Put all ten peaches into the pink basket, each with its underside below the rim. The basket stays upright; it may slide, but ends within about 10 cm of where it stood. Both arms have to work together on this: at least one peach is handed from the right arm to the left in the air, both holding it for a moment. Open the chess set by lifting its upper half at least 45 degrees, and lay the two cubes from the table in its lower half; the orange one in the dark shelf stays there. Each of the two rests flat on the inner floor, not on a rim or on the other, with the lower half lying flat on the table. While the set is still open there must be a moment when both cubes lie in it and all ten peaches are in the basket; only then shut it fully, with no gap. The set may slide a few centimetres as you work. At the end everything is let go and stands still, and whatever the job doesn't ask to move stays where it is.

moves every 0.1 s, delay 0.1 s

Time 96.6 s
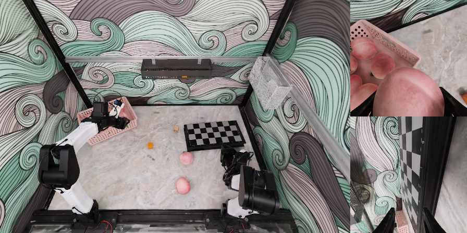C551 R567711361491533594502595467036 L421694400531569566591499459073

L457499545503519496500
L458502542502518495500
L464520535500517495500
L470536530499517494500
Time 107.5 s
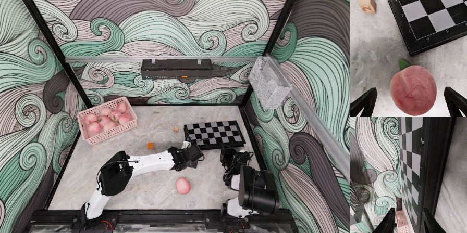C551 R567711361491533594502595467036 L514719350515581556597499474093

L506530503
L505522500
L504516498499502501495
L503514497498502501495
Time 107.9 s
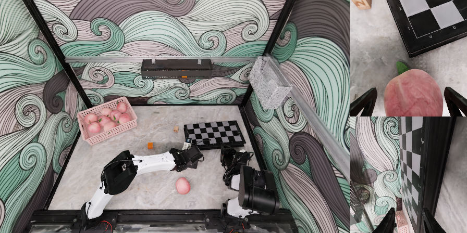C551 R567711361491533594502595467036 L514723351516581557597499474093

L502513496498502501490
L502512497498502502490
L502510496498502502490
L502508496498502502490
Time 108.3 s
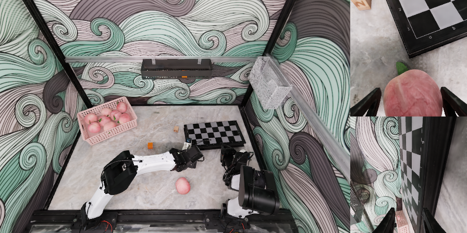C551 R567711361491533594502595467036 L514723352516581557597499474080

L502507497498502501490
L502508497498502502490
L502508497498502501490
L502507497498502501490
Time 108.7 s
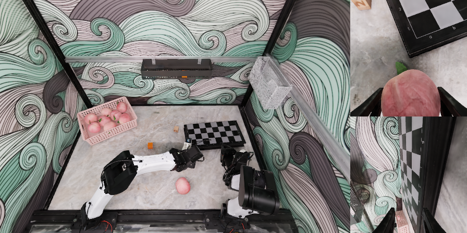C551 R567711361491533594502595467036 L514723351516581557597499474071

L503508497498502501490
L502508497498502501495
L503507497498501501495
L502507497498501501495
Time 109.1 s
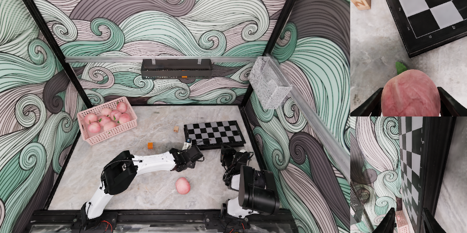C551 R567711361491533594502595467036 L514723351516581557597499474071

L502507497499501501505
L502507498
L501507499
L500506500
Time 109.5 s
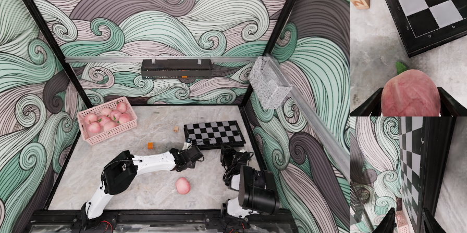C551 R567711361491533594502595467036 L515723351516581556596499473071

L500506499
L500505499
L500505499
L499505500
L499504499
L499504499
L499504499
L499504500
L499504500
L499504499
L499503499
L499504499
L499504499
L499503499
L497489498
L496474496
L481456503
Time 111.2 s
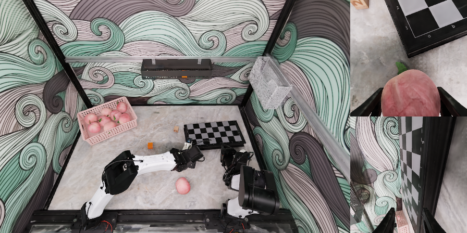C551 R567711361491533594502595467036 L515723351516581556596500473071

L465439510
L444436523
L427435539503500497500
L419444547505500496500
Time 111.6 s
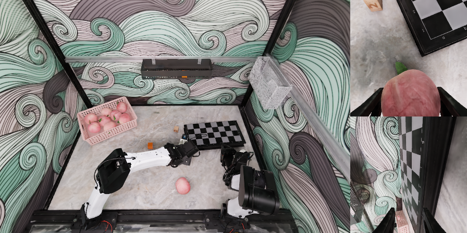C551 R567711361491533594502595467036 L504717354513584552596502474071

L423454548506502496500
L431460546507505496500
L436461545508506495500
L437459546509507494500
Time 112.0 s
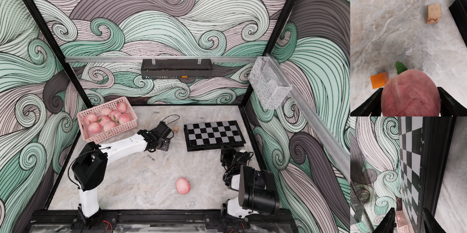C551 R567711361491533594502595467036 L475712370509586550598503478071

L436456547510507494500
L436453548510507495500
L436451547510507496500
L437447548511508496500
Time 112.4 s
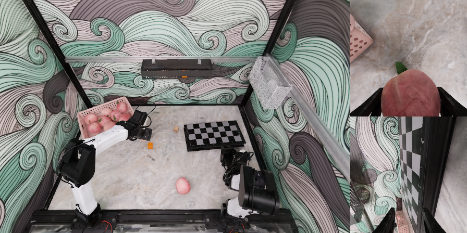C551 R567711361491533594502595467036 L450710384511586549598500479071

L437446550511508497500
L436454549509508498500
L435464545506508499500
L435470541505508500500
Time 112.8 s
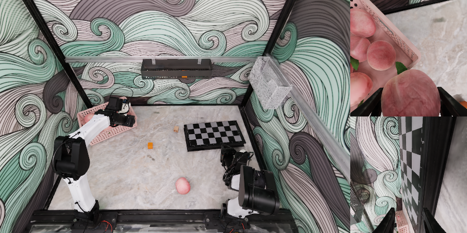C551 R567711361491533594502595467036 L426700402514583555598498479071

L435470539505507500500
L451488530505507500500
L466506522505507500500
L487520508503507500500
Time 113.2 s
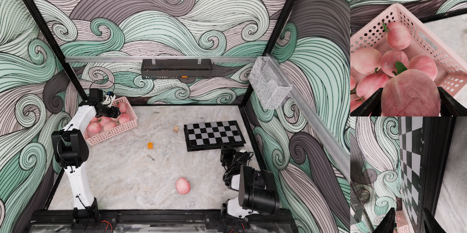C551 R567711361491533594502595467036 L402701415514582555598497478071

L502519507505506500500
L508509506508505500500
L506510501505503501500
L504502499503502501515
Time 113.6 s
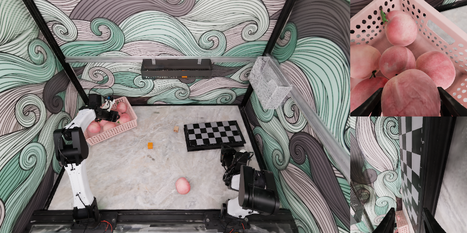C551 R567711361491533594502595467036 L400712417518582554597496474071

L503488505506502501515
L502477509508501502510
L502475508508501502500
L502476507507501501500
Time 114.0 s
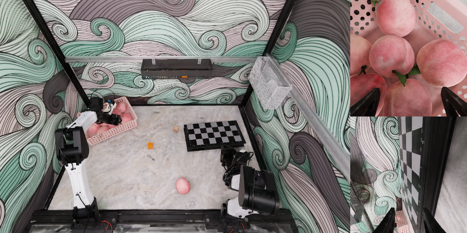C551 R567711361491533594502595467036 L400717415518583552596496474085

L502476506507501501500
L502476506507501501500
L502477506507501501500
L502478504506501501500
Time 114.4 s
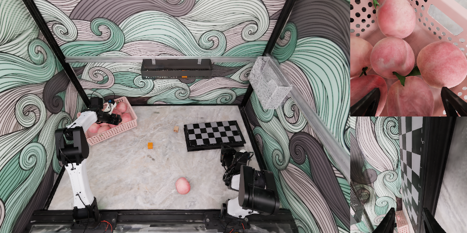C551 R567711361491533594502595467036 L400716416518583553596496474085

L501480503505501501500
L500483502504500501500
L500490501
hold
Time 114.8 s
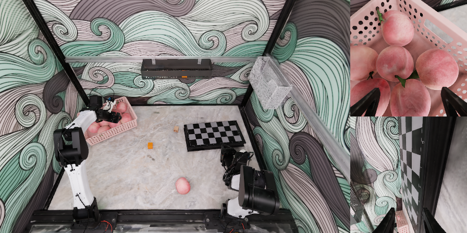C551 R567711361491533594502595467036 L401711417518580557596498473085

L500504499
L499504499
L499504499
L499504498
L499504499
L499504499
L499504499
L499504499
L500504499
L499489496
L498474493
L500451485
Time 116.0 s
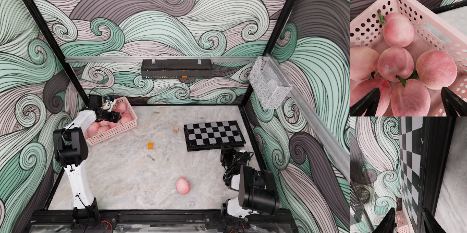C551 R567711361491533594502595467036 L401710417517580557596498473085

L501426481
L516418466503499500500
L531423453503499500500
L550457439501498500500
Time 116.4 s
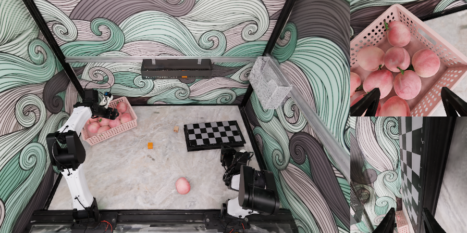C551 R567711361491533594502595467036 L403693410517580557596499473085

L560490433497498499500
L560512435496496499510
L556512445499494499510
L553505450503492499505
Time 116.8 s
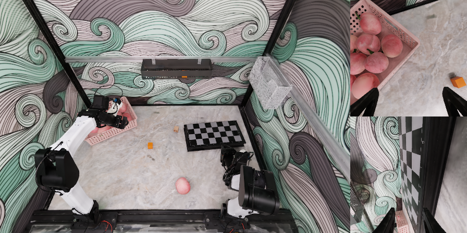C551 R567711361491533594502595467036 L424689386519583553595498469091

L553498452505492499500
L553496452506491499500
L552499452505490498500
L551503451504489498500
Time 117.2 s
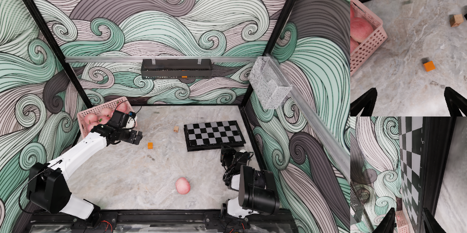C551 R567711361491533594502595467036 L446692366518583553595500468093

L550505451503488498500
L550508451503488498500
L548511449502487499500
L546515448501487500500
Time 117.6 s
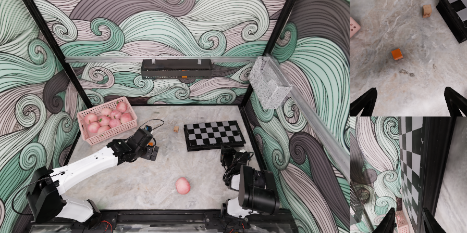C551 R567711361491533594502595467036 L467694347520582554595499468093

L546519448500486501500
L548515450501486501500
L551506452502486500500
L551502452503487499500
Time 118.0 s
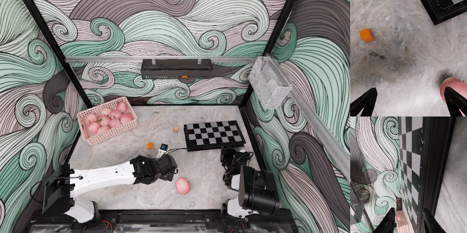C551 R567711361491533594502595467036 L487701326517583553595500470093

L549504451503487500500
L538514462502488502500
L528523474502489503500
L510525493503490503500
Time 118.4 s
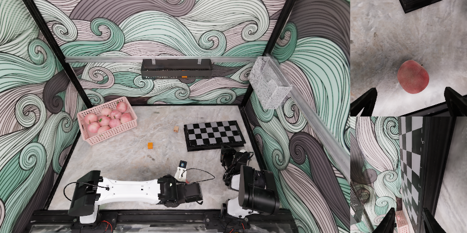C551 R567711361491533594502595467036 L507704307518582554596497474093

L500523506503492503500
L496512510504494502500
L495507509503496502500
L494506509503496503500
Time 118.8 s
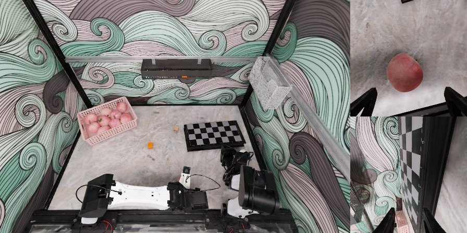C551 R567711361491533594502595467036 L510709305515583554598497478093

L494507508503497504500
L494506508503497504500
L493506508503497504500
L494506507503497504500
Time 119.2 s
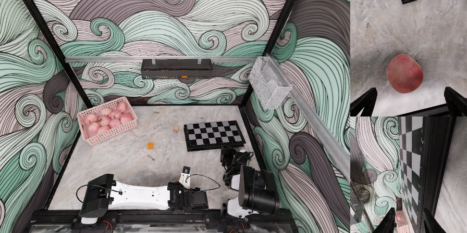C551 R567711361491533594502595467036 L510710306514582555598497479093

L495503505502498503500
L497501502
L498499500
hold
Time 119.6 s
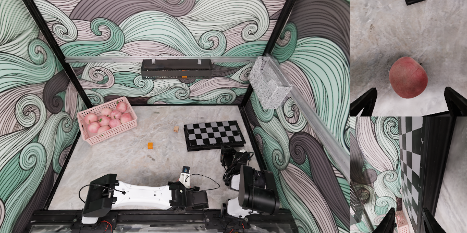C551 R567711361491533594502595467036 L509711307511581557598500481094

hold
hold
L501498500
L502498500
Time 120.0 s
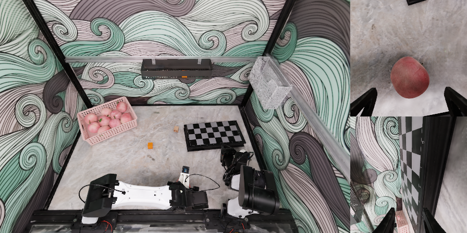C551 R567711361491533594502595467036 L508711307510581557598500482094

L502498500
L502498499
L502499499
L502499500
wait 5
R500504501 L500508503
R500509502 L499515506
R500517503 L498526510
R500520504 L497536512
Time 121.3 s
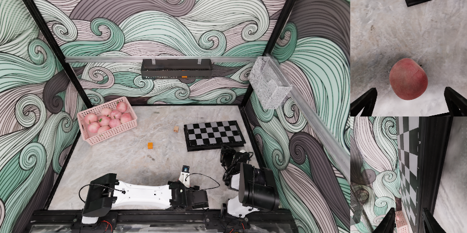C551 R567713362491534594502594466036 L509711308511581558598499482094

R499516509503499500500 L498539510
R499509513505499499500 L501537508
R498499519506499499500 L503532506
R498492524507499498500 L503529505
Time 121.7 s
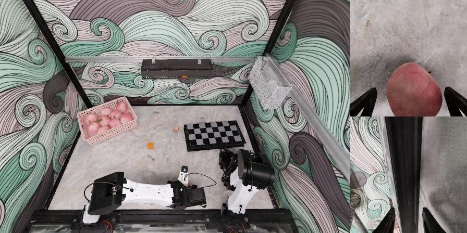C551 R567723363490538592501592462036 L508721312509581558599501483094

R498491523507500499500 L502520502
R499496518504501499500 L500512500
R499501512 L499505497499502500495
R500500509 L498502497499502501495
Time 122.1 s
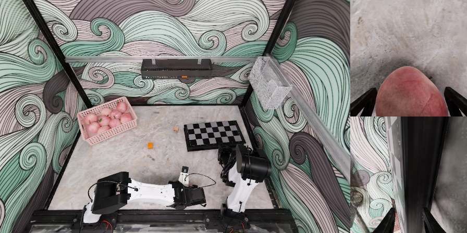C551 R566721369490533594503594467036 L509725314510581558599500483093

R500500507501501501495 L497502496499502501490
R500500505500501501495 L497500496499501501490
R500500504500501501490 L497498497498501501490
R500500503500501500490 L497496497498501501490
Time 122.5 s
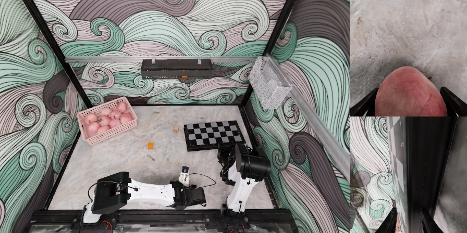C551 R566721370490533594503594467031 L509725314510581558598500483080

R499499503501501500490 L498495497499501500490
R499498504501500500490 L498495497499501500490
R499497504501500500490 L499496497499501500490
R499497504502500500491 L499496497499501500490
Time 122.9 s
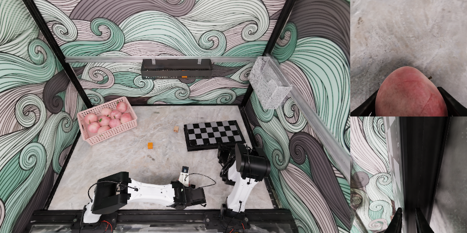C551 R566722370491534594503594466016 L509725314510581558598500483071

R499497503501500500493 L499496497499501500495
R500499502501500500495 L499496497499501500495
R500500500500500500495 L499495497499501500495
R500501500500500501495 L499496498499501499505
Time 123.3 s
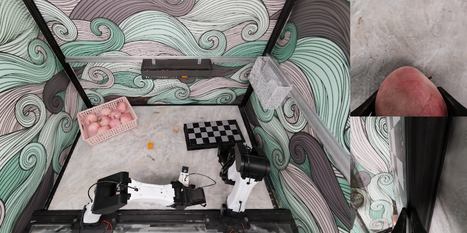C551 R566721371491532594503595468006 L509725314510581558598501483071

R500501500500500501495 L499496498
R500501500500500501495 L500496499
R500501500500500500505 L500498499
hold
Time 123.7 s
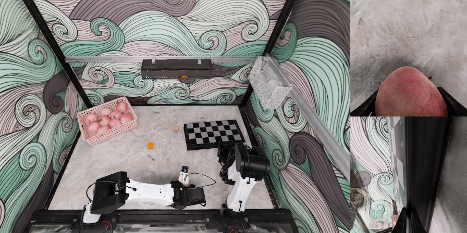C551 R566721371491532594503595468006 L509724313511581557598500482071

L498503500
L498503500
hold
hold
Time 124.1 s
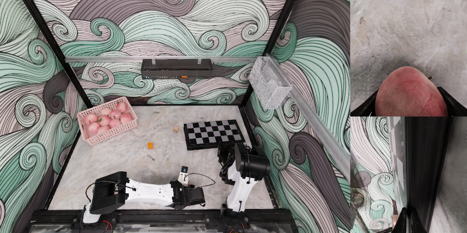C551 R566721371491532594503595468006 L508724313510581557598500482071

hold
L500486499
L499473497
L489455507
L480442518502499499500
L466451537502498499500
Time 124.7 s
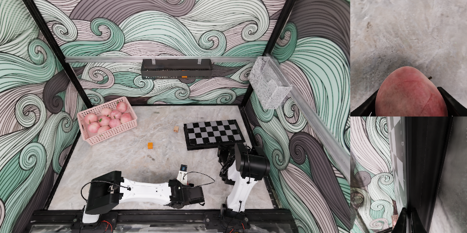C551 R566721371491532594503595468006 L506717313511581557598500481071

L453467554503498501500
L443490563503498503500
L445502563502501504500
L454502561502503501500
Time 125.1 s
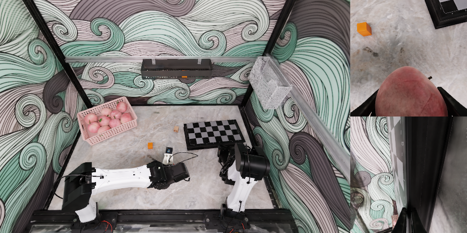C551 R566721371491532594503595468006 L488706330507580560599500488071

L460497562503504498500
L462491563505505497500
L463488564505505497500
L463486565505506497500
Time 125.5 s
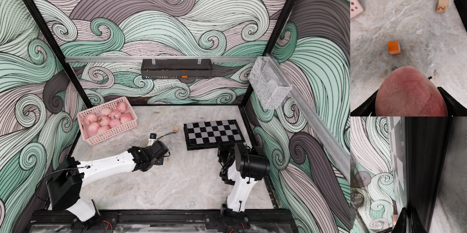C551 R566721371491532594503595468006 L469706350503580560600502492071

L463485566505506497500
L462485566506506497500
L464483567506507497500
L466481572507507497500
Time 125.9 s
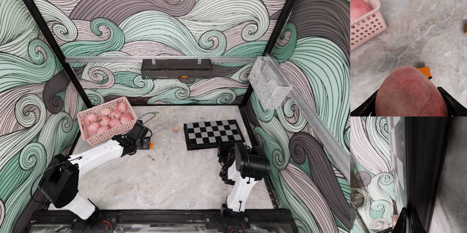C551 R566721371491532594503595468006 L450704369502579561600502494071

L466482575507507497500
L464486575507506497500
L462488573506506498500
L462487574506506498500
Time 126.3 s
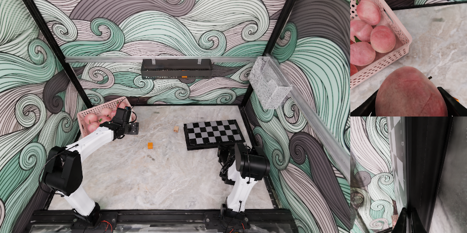C551 R566721371491532594503595468006 L433699390503577564600501495071

L461487574506505498500
L459489572505505498500
L457493569504505498500
L464510560502504499500
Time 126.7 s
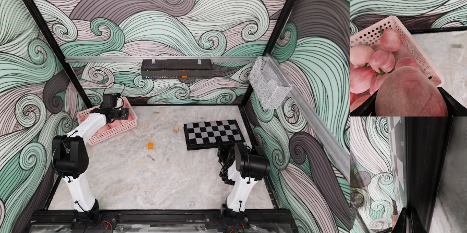C551 R566721371491532594503595468006 L416694413503573569600500496071

L471526551501504499500
L488541532500504499500
L501547519500504498500
L509537513502504498500
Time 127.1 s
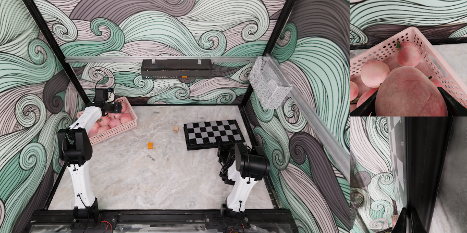C551 R566721371491532594503595468006 L404700426502573568600501497071

L509528514504504498500
L509517515505503498515
L508511514505503498515
L508509512504502498510
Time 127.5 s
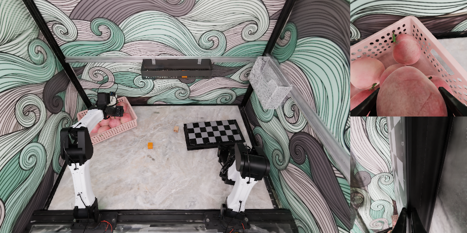C551 R566721371491532594503595468006 L404706426503573568600500495080

L507510511503502498500
L507511509502502499500
L507512509502502499500
L507512509502502499500
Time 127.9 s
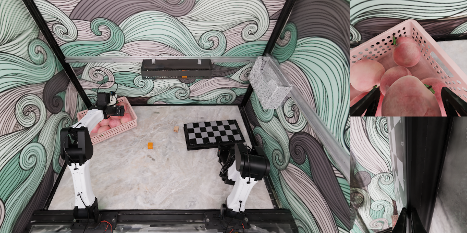C551 R566721371491532594503595468006 L404706427503572569600500495085

L507512507
L505510504
L502504502
hold
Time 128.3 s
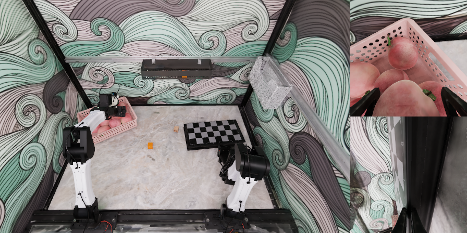C551 R566721371491532594503595468006 L406709429505571570600499494085

hold
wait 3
R500496500
R500493500
R500485502499500500500
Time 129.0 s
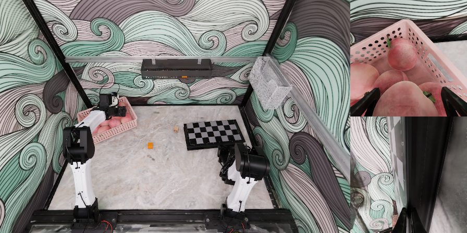C551 R566721371491532594503595468006 L406709429505571570600499493085

R500478503
R499469505499500500500
R499461508
R499457511501500500500
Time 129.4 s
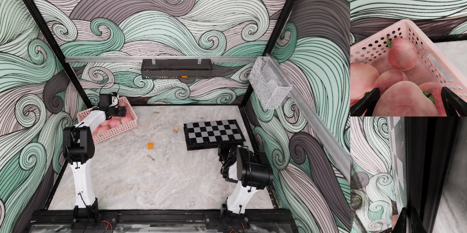C551 R566718372491537592503593463006 L406709429505571570600499493085

R499456514501500500500
R499459515499500499500
R499460516498500499500
R500459517498500498500
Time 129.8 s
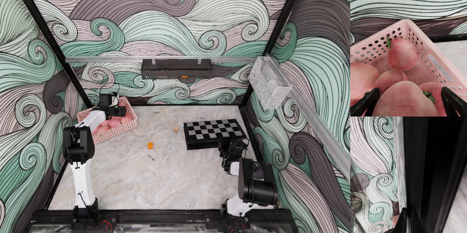C551 R566711374491544590503590456005 L406709429505571570600499493085

R500458518498500498500
R499459518496500498500
R499459518495500498500
R499460518494500497500 L499485496
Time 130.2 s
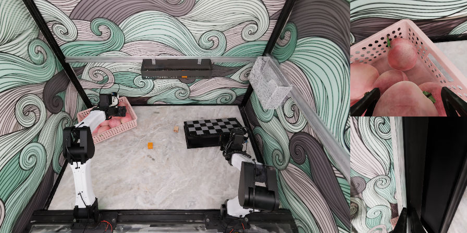C551 R566705379491553584503584447005 L406709429505571570600499493085

R499462517493500497500 L499470492
R499466518492500497500 L500449486500501500500
R499471517490500497500 L501423483503501500500
R499475517489499497500 L517408478507502499495
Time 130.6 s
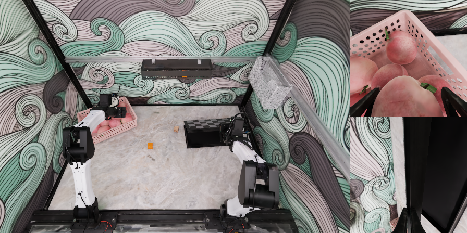C551 R565696385492563577504577437004 L406708426505575566600499493085

R499477517488499497500 L533406472508503499495
R499479517488499497500 L558442469507503499490
R499481517487500497500 L575480470504503499490
R499484515487500497500 L580514473502501499490
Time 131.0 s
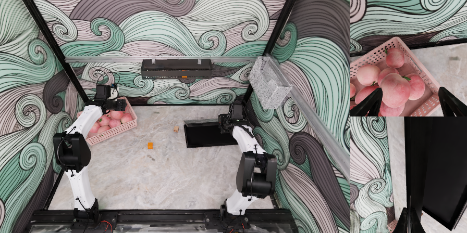C551 R564691391492574566505567426004 L418685419510569571599499487075

R499486514487499497505 L575528479502499499490
R499489511488499497500 L569520485506496499490
R499491510489499497500 L567509491510495498492
R499493507491499497500 L569505493511495497495
